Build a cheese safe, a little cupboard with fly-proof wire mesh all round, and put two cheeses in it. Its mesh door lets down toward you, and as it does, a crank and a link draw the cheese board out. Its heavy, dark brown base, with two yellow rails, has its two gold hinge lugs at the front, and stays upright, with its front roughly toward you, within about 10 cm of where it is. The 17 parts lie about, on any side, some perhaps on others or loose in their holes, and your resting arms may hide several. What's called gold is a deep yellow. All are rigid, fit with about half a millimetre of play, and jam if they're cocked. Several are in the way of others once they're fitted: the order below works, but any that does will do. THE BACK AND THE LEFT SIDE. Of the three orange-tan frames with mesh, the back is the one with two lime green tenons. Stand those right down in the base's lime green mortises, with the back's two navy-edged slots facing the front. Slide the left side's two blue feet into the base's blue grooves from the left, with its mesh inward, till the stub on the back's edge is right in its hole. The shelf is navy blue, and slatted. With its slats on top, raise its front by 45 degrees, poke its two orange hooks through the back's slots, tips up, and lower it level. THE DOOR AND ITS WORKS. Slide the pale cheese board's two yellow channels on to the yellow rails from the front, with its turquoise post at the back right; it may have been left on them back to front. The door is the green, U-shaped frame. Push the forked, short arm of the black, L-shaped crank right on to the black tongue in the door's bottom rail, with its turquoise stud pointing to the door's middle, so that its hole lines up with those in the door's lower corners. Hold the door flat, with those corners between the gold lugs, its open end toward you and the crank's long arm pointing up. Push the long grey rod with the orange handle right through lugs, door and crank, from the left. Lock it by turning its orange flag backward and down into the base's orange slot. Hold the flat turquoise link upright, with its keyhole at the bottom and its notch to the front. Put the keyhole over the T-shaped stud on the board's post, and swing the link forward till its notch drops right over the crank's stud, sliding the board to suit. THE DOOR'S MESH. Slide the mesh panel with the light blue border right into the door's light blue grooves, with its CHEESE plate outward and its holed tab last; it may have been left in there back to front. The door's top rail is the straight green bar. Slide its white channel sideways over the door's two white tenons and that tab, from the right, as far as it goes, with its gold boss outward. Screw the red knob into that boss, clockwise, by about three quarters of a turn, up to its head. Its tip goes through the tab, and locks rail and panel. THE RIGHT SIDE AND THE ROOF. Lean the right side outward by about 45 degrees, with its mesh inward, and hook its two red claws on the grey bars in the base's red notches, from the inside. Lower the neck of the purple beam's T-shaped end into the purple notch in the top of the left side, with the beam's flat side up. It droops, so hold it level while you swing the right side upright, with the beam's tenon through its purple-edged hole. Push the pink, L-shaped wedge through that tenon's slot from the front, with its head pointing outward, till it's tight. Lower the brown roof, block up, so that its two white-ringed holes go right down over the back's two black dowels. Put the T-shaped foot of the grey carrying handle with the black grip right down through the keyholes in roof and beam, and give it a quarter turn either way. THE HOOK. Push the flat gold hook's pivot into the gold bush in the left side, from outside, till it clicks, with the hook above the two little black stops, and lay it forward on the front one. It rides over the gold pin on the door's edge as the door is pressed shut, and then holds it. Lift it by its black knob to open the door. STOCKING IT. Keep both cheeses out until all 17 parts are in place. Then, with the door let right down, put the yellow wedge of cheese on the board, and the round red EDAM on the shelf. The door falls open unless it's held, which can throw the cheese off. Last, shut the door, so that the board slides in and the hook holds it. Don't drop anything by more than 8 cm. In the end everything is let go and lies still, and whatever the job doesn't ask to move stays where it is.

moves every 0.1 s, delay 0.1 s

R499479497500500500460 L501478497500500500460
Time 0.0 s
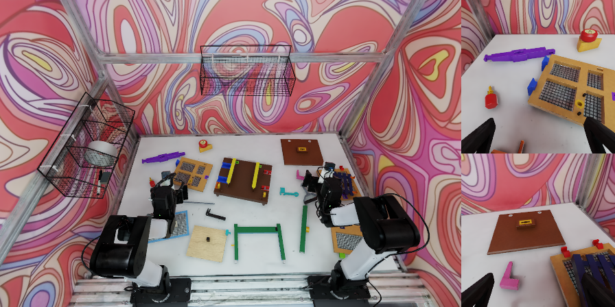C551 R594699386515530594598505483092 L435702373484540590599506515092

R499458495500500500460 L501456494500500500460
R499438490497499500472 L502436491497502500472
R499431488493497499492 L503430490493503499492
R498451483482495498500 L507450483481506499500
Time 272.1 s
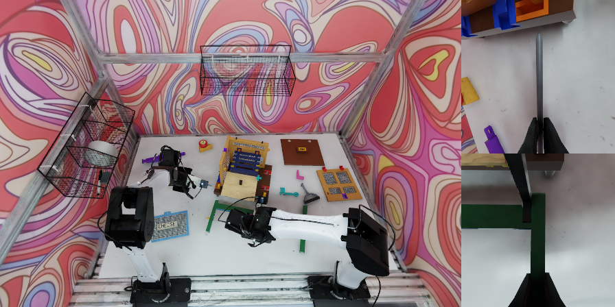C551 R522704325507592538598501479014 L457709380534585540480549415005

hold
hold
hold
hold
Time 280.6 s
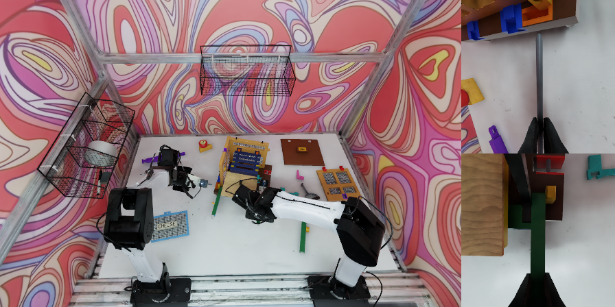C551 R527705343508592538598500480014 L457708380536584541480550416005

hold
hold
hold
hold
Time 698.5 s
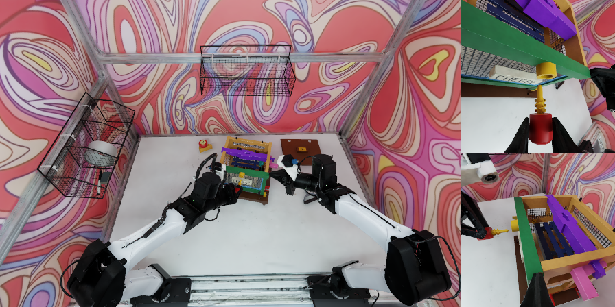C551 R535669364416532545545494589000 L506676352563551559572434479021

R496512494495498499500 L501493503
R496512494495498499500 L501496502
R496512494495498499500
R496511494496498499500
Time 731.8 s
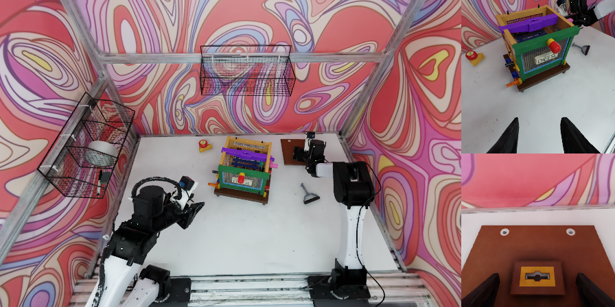C551 R591717436502549587600502497081 L472660333555551566577498437042

R500509502496499500500
R499509503497499500500
R499511504497499500500
R499512502497499500500
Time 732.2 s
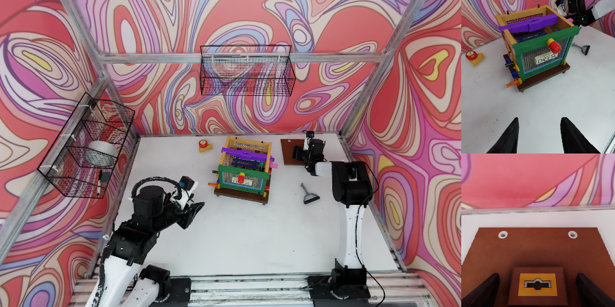C551 R591717438502549587600502497081 L472660333555551566577498437042

R499510499496499500500
R499507498496499500500
R499505498497499500500
R499505498
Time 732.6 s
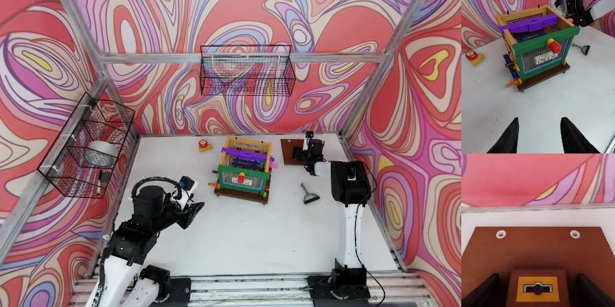C551 R591719438502550586600502497081 L472660333555551566577498437042

R500506497
R500506497
R499505498
R500503498
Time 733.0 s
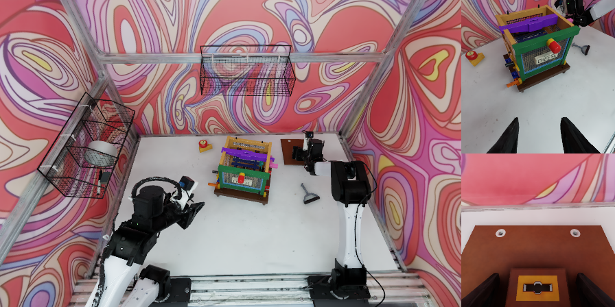C551 R591720438502551586600501497081 L472660333555551566577498437042

hold
hold
hold
R500501500500500500460
R500501500500500500460
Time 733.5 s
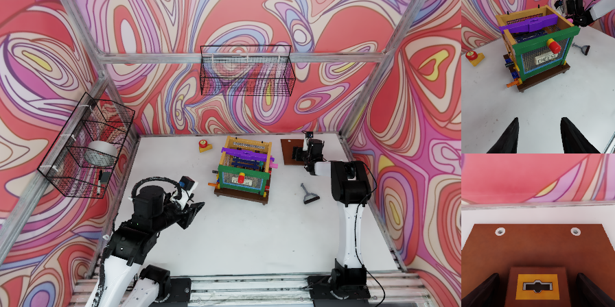C551 R591720438502552585600501497072 L472660333555551566577498437042

R499497500500500500460
R499493500500500500460
R499484500500500500460
R499475499500500500460
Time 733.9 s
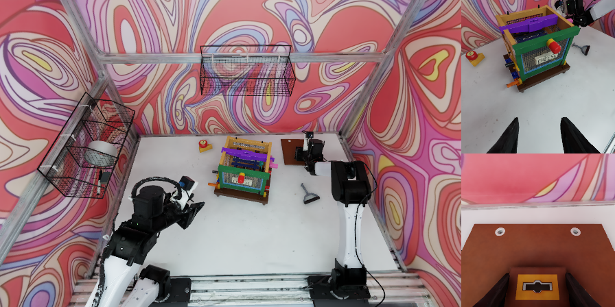C551 R591720438502552585600501497056 L472660333555551566577498437042

R500464499
R500453499
R500454501
R499457504504500500490
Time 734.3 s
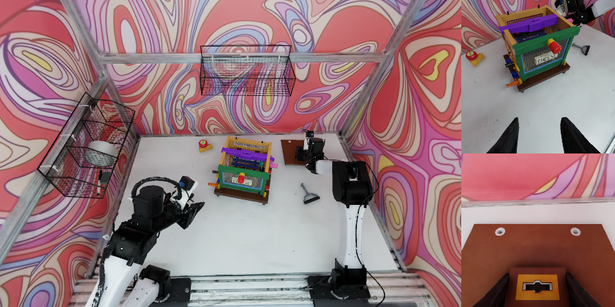C551 R592719436502556583600501497056 L472660333555551566577498437042

R499458507507500499490
R499459508508500499490
R499459508508500499490
R499459508508500499490
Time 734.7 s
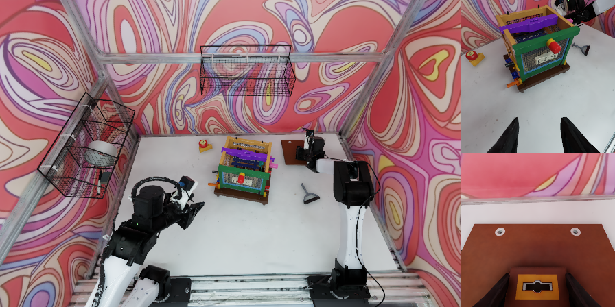C551 R592718435502559581600501497056 L472660333555551566577498437042

R499460509509500500490
R499464510509500500490
R499475508507500500490
R500489505504500500490
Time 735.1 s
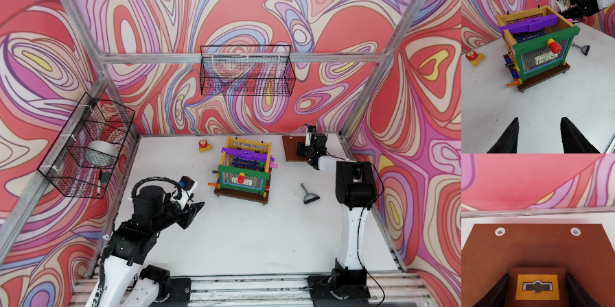C551 R592710437502555584600501497056 L472660333555551566577498437042

R500500502
R500504500
R500504500
R500504500
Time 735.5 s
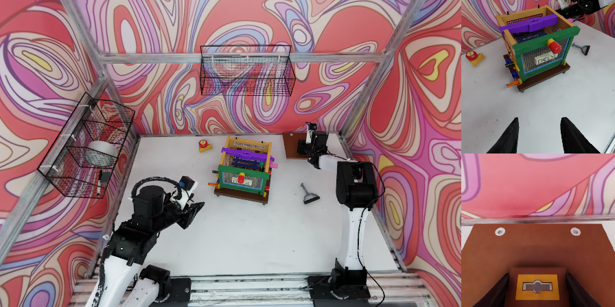C551 R592707438502552585600501497056 L472660333555551566577498437042

R500505500
R500506499
R500506499
R500506499
R500506499
R500506499
R500506499
R500506499
R500505499
R500506499
R500505499
R505485491498501501490
R509465482497502501490
R502445474495503502490
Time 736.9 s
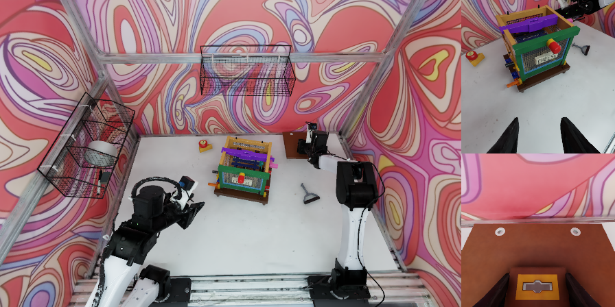C551 R592707437502554584600501497056 L472660333555551566577498437042

R496424470496503502490
R494432478499503502490
R487438476498504502490
R478447473495505503490
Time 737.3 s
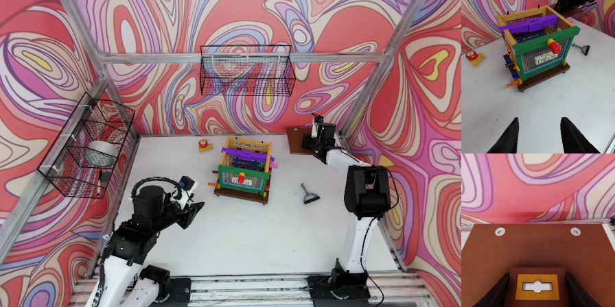C551 R592690431503554584600502495056 L472660333555551566577498437042

R467448466492506502490
R462439463494506502490
R460434461497507501490
R461437459498509501490
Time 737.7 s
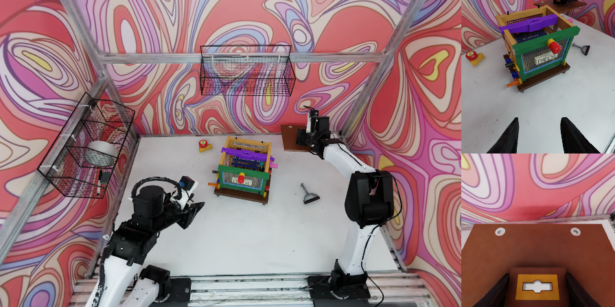C551 R578675423503559580600504493056 L472660333555551566577498437042

R467451460497509500490
R473462463497509500490
R478470465497509499490
R491477473498509499490
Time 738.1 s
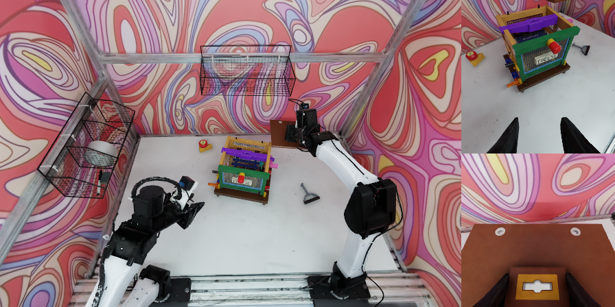C551 R564664415505561579599504490056 L472660333555551566577498437042

R489474474499509499490
R485470473501508499490
R478465470502508499490
R484470475503506499490
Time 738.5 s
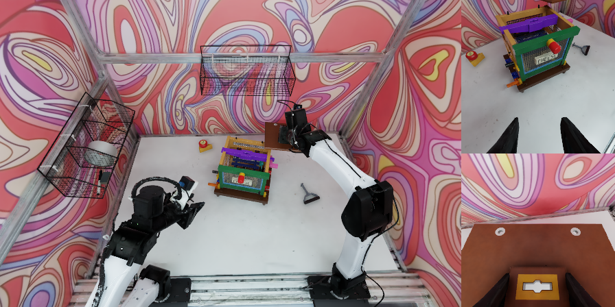C551 R558662410509563578599502487056 L472660333555551566577498437042

R484472474503507499490
R485474474503508498490
R480472472503509498490
R486475477503507498490
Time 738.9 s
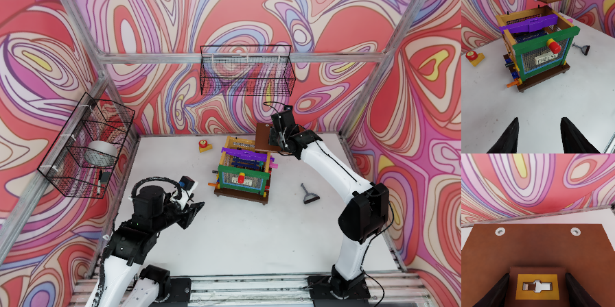C551 R546656404510561579599502486056 L472660333555551566577498437042

R484483478502507498490
R484493479501508496490
R479494478501508496490
R484497482501507496490
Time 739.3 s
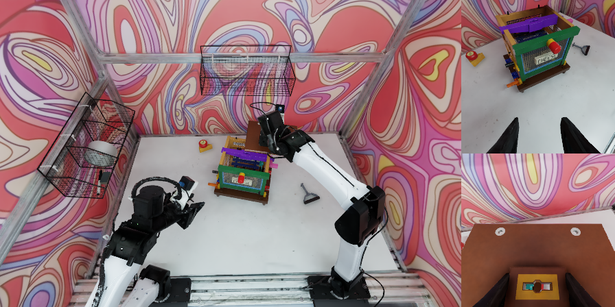C551 R538652399510558581599504484056 L472660333555551566577498437042

R482501483501506496490
R482503485501507495490
R479502486502508495490
R484502487502507495490
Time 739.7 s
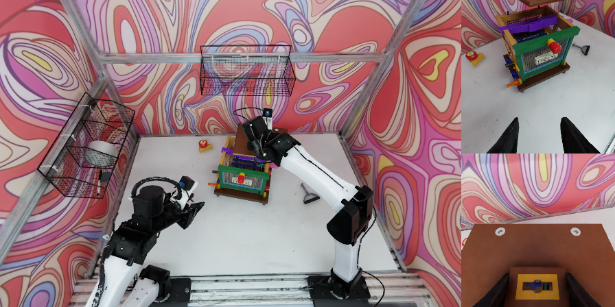C551 R527652395511557582599504484056 L472660333555551566577498437042

R488504488501506495490
R496504493501507495490
R497503496502507495490
R499504496502507495490
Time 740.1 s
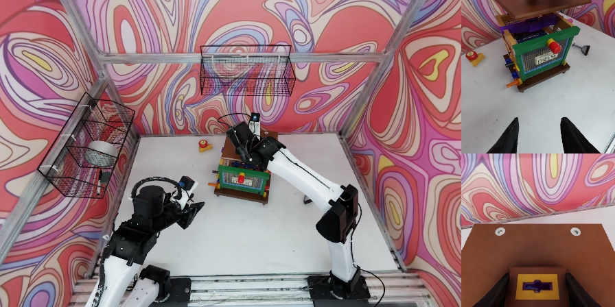C551 R518654393511556582599504483056 L472660333555551566577498437042

R498504494501505495490
R499501494501505495490
R501499495501505495490
R503499495502505495490
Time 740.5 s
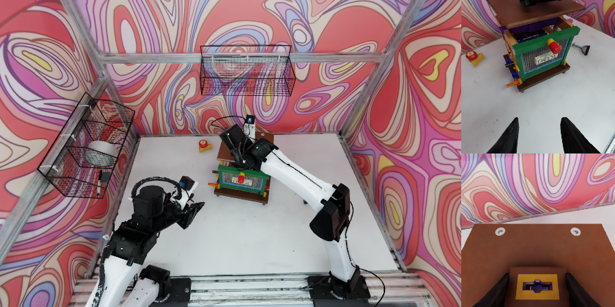C551 R514656393512555582598504482056 L472660333555551566577498437042

R503501494501505494490
R503502494501504494490
R504502495501504494490
R507500495501504494490
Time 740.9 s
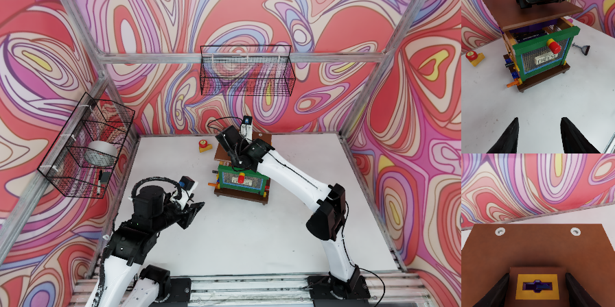C551 R512657392513555583598504482056 L472660333555551566577498437042

R509498496501505495490
R510498496501505495490
R510498496501504495490
R510499496500504495490
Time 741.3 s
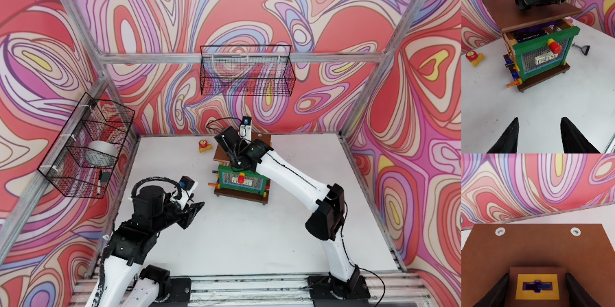C551 R512657392513554583598504481056 L472660333555551566577498437042

R509499496500504495490
R506499497500503496490
R504499498
hold
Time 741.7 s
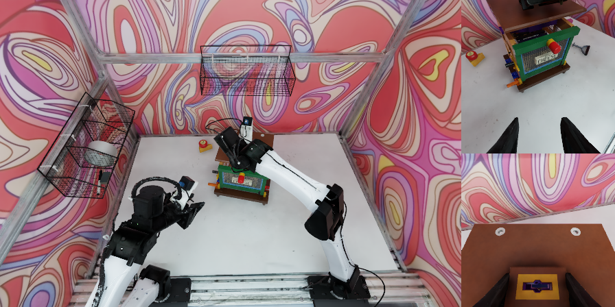C551 R514656391518553583598500478056 L472660333555551566577498437042

hold
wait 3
R500505502
R501509503500500501490
R501509503
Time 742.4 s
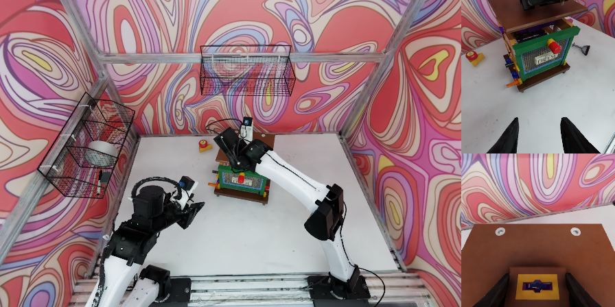C551 R514657391519553582597499478056 L472660333555551566577498437042

R502509503
R501505502502499503490
R501505502502499503490
R501502501502499504490
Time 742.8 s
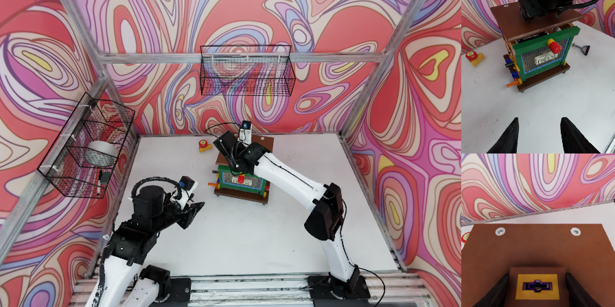C551 R514664391521554581597497477056 L472660333555551566577498437042

R501493501503498505490
R501493500503498505490
R501493500502498505490
R500492499501498505490
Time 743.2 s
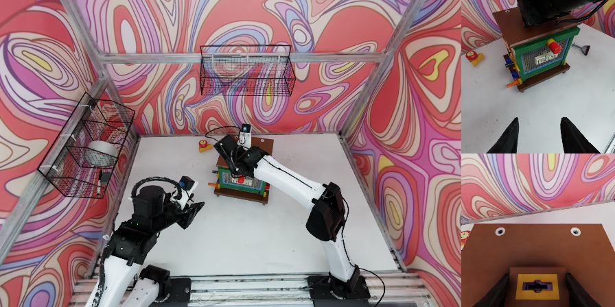C551 R514665392520553582597497478056 L472660333555551566577498437042

R500492499501498505490
R500492499501498505490
R500492499501498505490
R500492499501498505490
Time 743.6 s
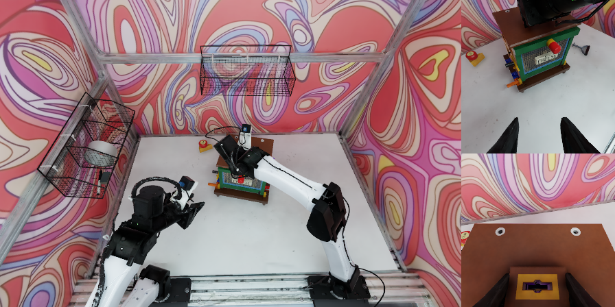C551 R514665392520553583597498478056 L472660333555551566577498437042

R500492499501498504490
R500492499500498504490
R499493500
R499495500
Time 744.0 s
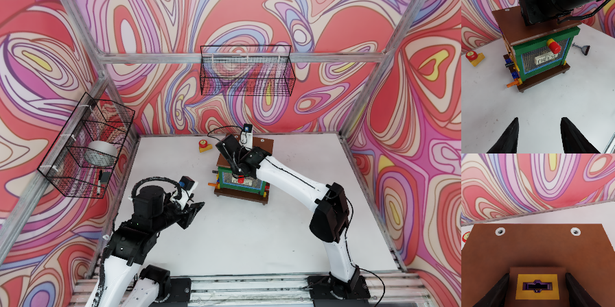C551 R514664392517553583598501479056 L472660333555551566577498437042

R500497500
R500498500
R500498500
R500498501
R500498500
R500498500
R500498501
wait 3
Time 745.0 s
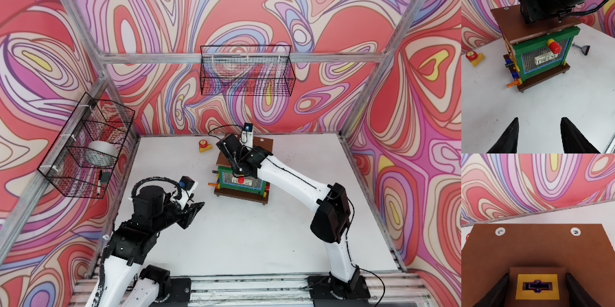C551 R514663391516553583598503480056 L472660333555551566577498437042

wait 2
R501502500
hold
R501502500
R501497498500501498490
R500493497
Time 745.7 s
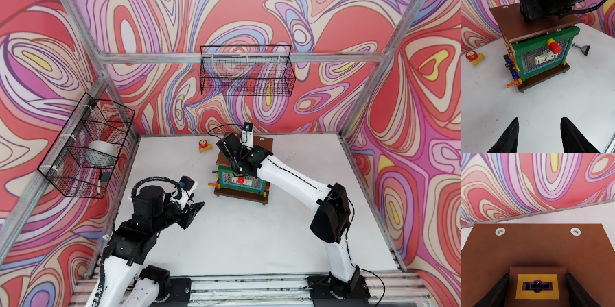C551 R514662392516553583598503480056 L472660333555551566577498437042

R500494497
R500499498
R501509498499501497490
R501512498499501497490
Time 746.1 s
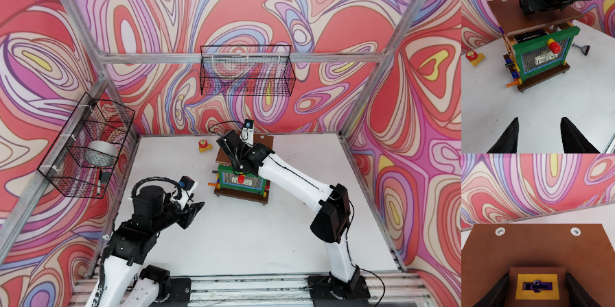C551 R514659391515553584598504480056 L472660333555551566577498437042

R501513499
R501514499
R501513499
R499511499
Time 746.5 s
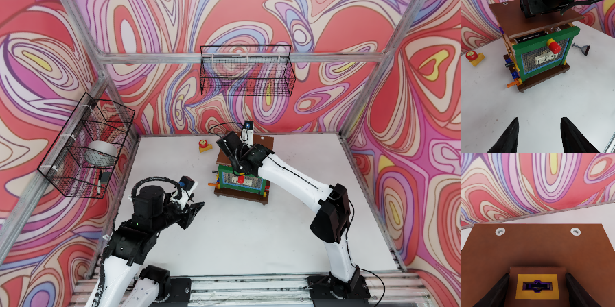C551 R514661391516553583598502480056 L472660333555551566577498437042

R500509500
R500508500
R500508499
R500507499
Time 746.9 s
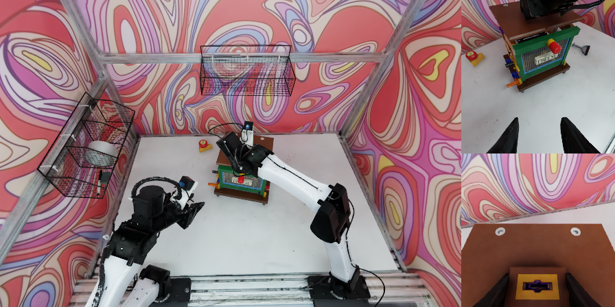C551 R514661391516553583598502480056 L472660333555551566577498437042

R500507499
R501505499
R500502500
hold
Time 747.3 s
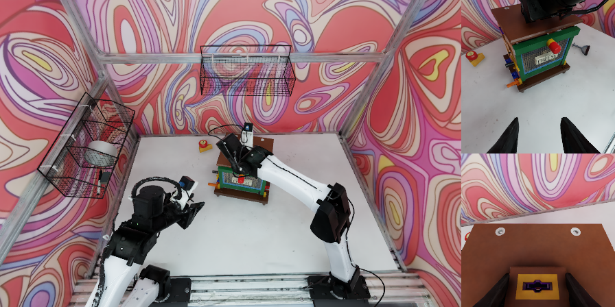C551 R515663391517553583598501479056 L472660333555551566577498437042

hold
hold
hold
R499502499
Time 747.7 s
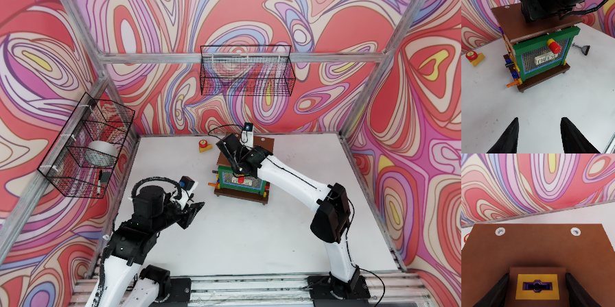C551 R515662391518553583598501479056 L472660333555551566577498437042

R499502500
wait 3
R500502500
R500504500
R500505500
R500505500
R499504500
R499503500
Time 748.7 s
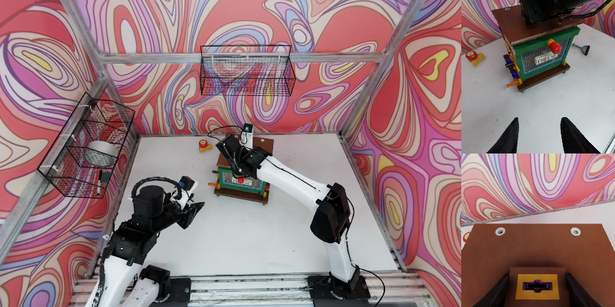C551 R515663391518553583598501479056 L472660333555551566577498437042

R500504500
R500505500
R500505500
R500504499
